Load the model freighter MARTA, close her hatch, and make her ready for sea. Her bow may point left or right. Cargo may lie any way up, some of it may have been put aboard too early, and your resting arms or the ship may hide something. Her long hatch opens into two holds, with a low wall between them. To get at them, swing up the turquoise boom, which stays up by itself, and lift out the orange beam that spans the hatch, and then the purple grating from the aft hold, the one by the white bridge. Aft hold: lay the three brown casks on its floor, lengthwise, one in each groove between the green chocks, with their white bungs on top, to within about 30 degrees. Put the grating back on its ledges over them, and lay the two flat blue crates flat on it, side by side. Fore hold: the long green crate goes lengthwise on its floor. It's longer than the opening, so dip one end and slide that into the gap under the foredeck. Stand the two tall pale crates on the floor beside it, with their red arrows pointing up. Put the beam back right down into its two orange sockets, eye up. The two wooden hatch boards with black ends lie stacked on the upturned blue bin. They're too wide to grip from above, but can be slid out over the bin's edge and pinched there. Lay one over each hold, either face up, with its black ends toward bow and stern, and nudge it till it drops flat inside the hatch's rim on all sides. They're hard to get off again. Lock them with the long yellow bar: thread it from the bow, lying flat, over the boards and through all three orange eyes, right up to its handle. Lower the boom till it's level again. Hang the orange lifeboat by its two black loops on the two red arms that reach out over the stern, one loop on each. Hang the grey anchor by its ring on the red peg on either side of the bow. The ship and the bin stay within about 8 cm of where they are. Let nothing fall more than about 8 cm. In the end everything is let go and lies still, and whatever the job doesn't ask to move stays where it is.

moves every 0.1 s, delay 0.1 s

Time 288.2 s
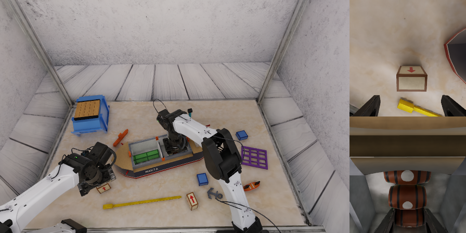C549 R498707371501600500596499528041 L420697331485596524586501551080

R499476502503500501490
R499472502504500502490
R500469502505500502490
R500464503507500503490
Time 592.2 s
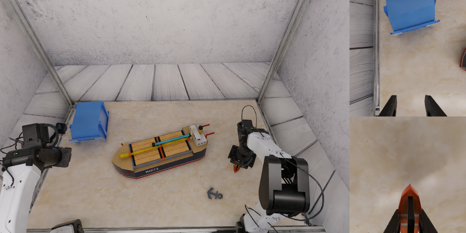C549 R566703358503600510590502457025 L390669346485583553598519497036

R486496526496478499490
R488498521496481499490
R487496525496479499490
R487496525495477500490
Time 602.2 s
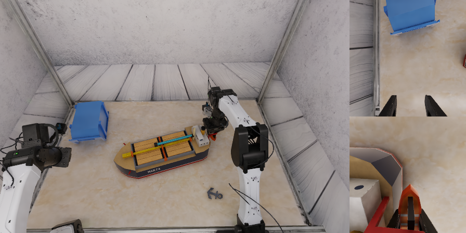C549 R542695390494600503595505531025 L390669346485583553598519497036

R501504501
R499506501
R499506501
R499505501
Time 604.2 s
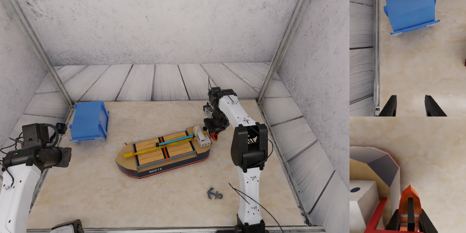C549 R543696390497600502595502531026 L390669346485583553598519497036

R497500501
R497500501
R497500500
R498500500
R498499500
R498498500
R498497500
R498497500
R498496501
R498496500
R498496500
R498496500
R498496500
R499496501
R499496501
R499496501
R499497501
R499498502
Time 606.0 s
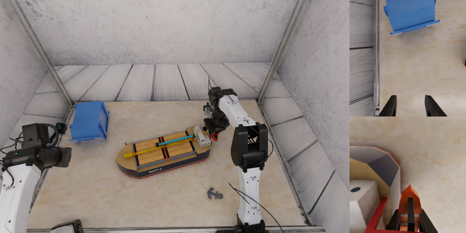C549 R543695390497600501595503531026 L390669346485583553598519497036

R499499502
R499499502
R499499502
R499499502
R499499502
hold
hold
hold
hold
R500501501
R500502501
R500502501
R500502501
hold
R500502501
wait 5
R500502498
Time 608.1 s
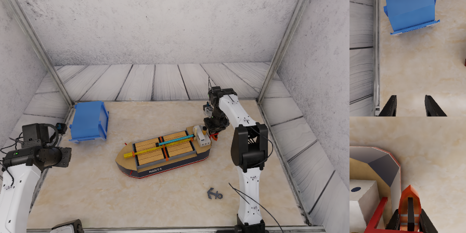C549 R543695390496600502595503531026 L390669346485583553598519497036

R500501498
hold
hold
hold
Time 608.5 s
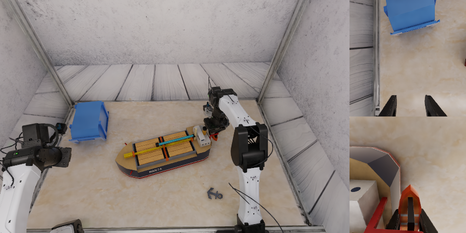C549 R543695390497600502595503531026 L390669346485583553598519497036

R500501499
R500502500
R499503500
R499503500
R499503500
R499504499
R499504498
R500504498
R499504497
R500504497
R499504497
R499504497
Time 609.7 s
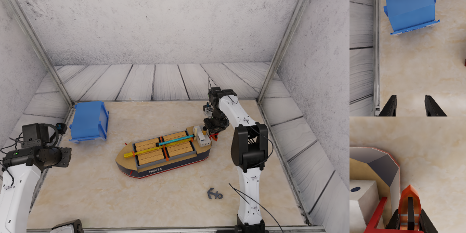C549 R543695391497600503595502531026 L390669346485583553598519497036

R499504498
R500504498
R500504498
R500504498
R499504498
R499504499
R499504499
R499503499
R499503499
R499503499
R500503499
R500503499
R500503499
R499503499
R500503499
R500503499
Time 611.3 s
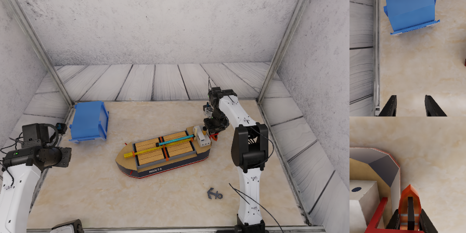C549 R543696391496600503595503531026 L390669346485583553598519497036

R501503499
R501503499
R501503498
R501503498 L514501503501502499493
R501502498 L529503507501505498493
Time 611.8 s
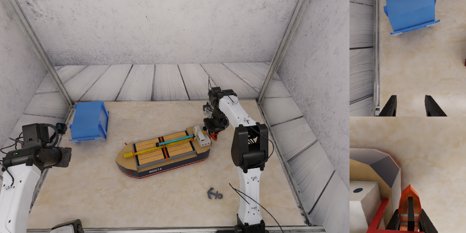C549 R543696391496600504595503531026 L390669346485583553598519497034

R501503498 L541504510501507497500
R501503498 L529504507501503498500
R501502498 L527505507501502498493
R501502498 L530507508501502498493
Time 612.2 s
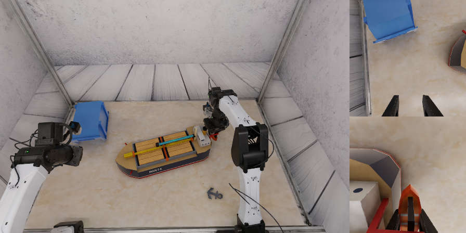C549 R543696391496600504595503531026 L402669349493583555598517487027

R501502499 L540509509500506498500
R501502498 L530508508500503498500
R501502499 L528507508500503498492
R501502499 L531507509501503498492
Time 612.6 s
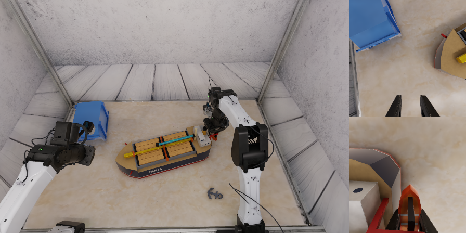C549 R543696391496600504595503531026 L414670351499583556597515479020

R501502499 L540508510500506497500
R501502499 L531507509500504498500
R501502499 L530505510501504498493
R501502500 L534503510502504498493
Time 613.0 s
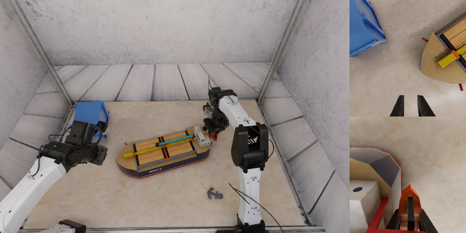C549 R543696391496600503595503531026 L425673353506584554595513470013

L542502512502507497500
L532500511502504497500
L532497513503504497500
L537496513503505497500
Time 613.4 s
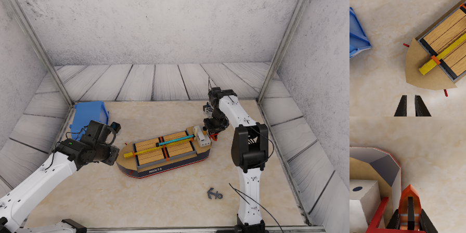C549 R543696390496600503595503531026 L436676354511585552592511462010

L545498514502507497500
L535498512502505497500
L534498511502505497500
L537498511502506496500
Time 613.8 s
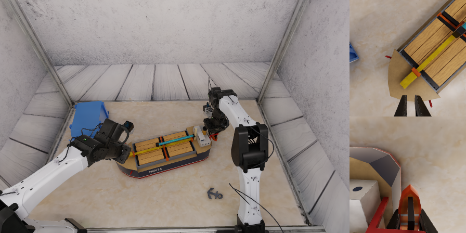C549 R543696390496600503595503531026 L448677357517585551588510454010

L546499512502508496500
L537499510501506496500
L538499509501506496500
L541498510501507496500
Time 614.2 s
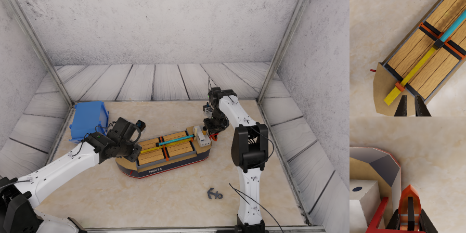C549 R543696390496600503595503531026 L458678359521584549585509448010

L549500510500509496500
L539501508500507496500
L538501507499507496500
L541501507499508496500
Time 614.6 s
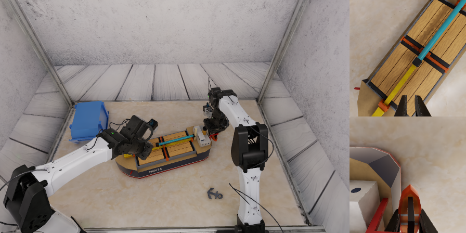C549 R543696390496600502595503531026 L470679361526584547580508441010

L550501508499510496500
L539502505499508497500
L538503504499509497500
L540502505499509497500
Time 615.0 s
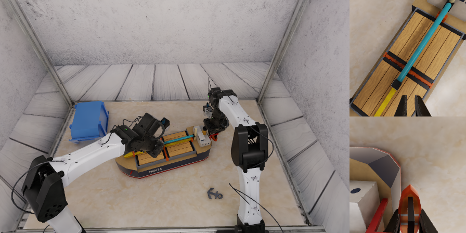C549 R543696390496600502595503531026 L482680364532584544576505435010

L549503507499511497500
L539504503499510498500
L538506503498510498500
L536505504499509498500
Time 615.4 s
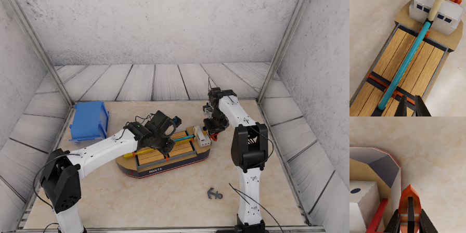C549 R543696390496600502595503531026 L493681366537584540571503429010

L540505505499509498500
L534508501499509499500
L527511499498508500500
L521512499498507500500
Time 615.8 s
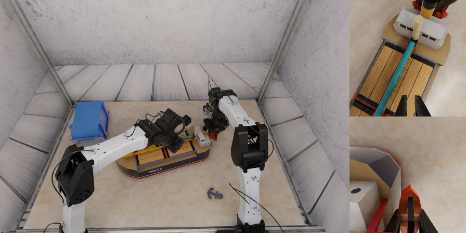C549 R543696390496600503595503531026 L504682369541583538566502425010

L518513499498505500500
L513511497498504500500
L511509497499504500500
L511508498500504499500
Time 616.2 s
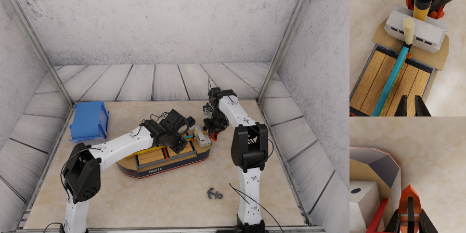C549 R543696391496600503595503531026 L506685369542583536564501423010

L510510498500503499500
L509513498499503500500
L508516497499503500500
L506518496498503501500
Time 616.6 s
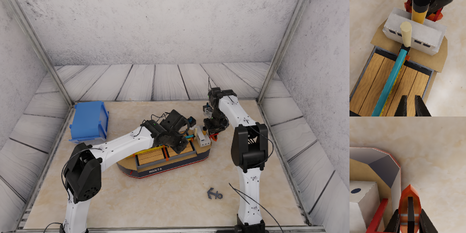C549 R543696391496600503595503531026 L507685370543583537564501423010

L505517496498503501500
L505515496498503501500
L505514495498503501500
L505513495499503501500
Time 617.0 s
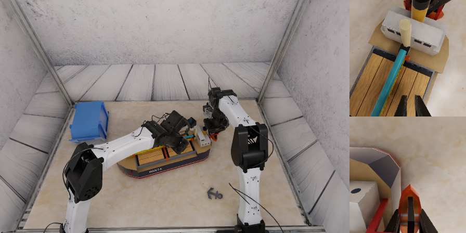C549 R543696391496600503595503531026 L508686370543583536564501423010

L504513495498502501500
L504511496
L503507498
L501502499
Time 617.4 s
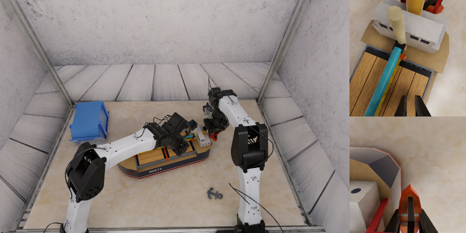C549 R543696391496600503595503531026 L508690369542584534562500422010

hold
L500498500
L500498500
L500498500
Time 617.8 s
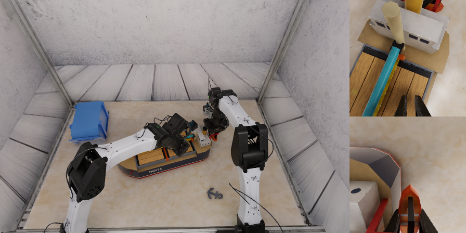C549 R543696391496600503595503531026 L509690369543584534562500422010

L500498500
L500498500
L500498500
L500498500
L499498500
L500501501
L501504501501500499500
L500507501
L500510500
L500506501
L501503502
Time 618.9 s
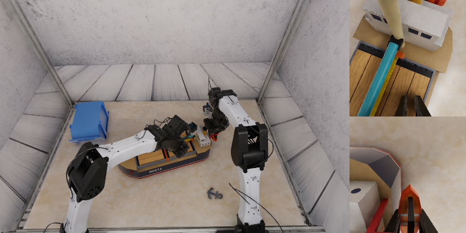C549 R543696391496600503595503531026 L508693368542584534562500422010

L501502502
L500503501
L500504501
L500504500
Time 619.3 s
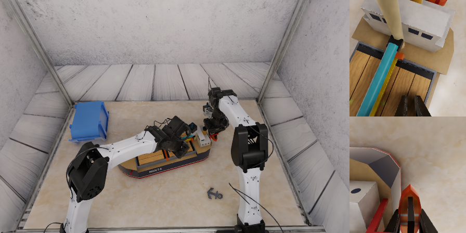C549 R543696391496600503595503531026 L509693369544583535562500422010

L499504500
L498504499
L498504499
L498504499
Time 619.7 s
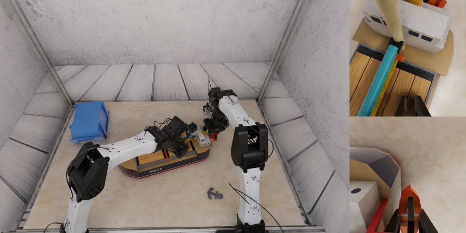C549 R543696391496600503595503531026 L509693369544583535562500422010

L498504498
L497504498
L497504498
L497503498
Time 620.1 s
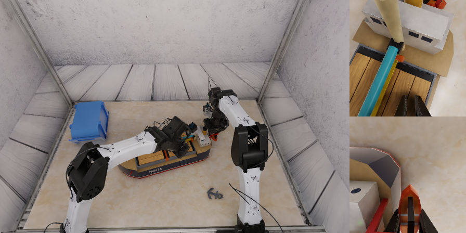C549 R543696391496600503595503531026 L509693369545582536562500422010

L497504498
L497503498
L498503498
L498503498
L498503498
L498503498
L498503498
L498503498
L498503499
R500499500 L498503499
R500498499 L498502499
R500497499 L499502499
R500496500 L499502499
R500495500 L499502499
R500495500 L499502499
